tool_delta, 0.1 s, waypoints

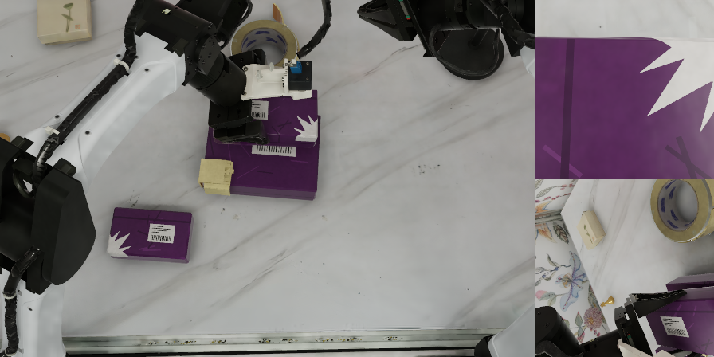R 125 568 431, -67 63 39, 51 77 -38, 0. L -5 735 377, 49 87 -1, -4 2 -100, 78. Camera 851, 0 94 35, 100 0 0

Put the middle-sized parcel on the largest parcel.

R500499500499500499500 L503504493498504502488
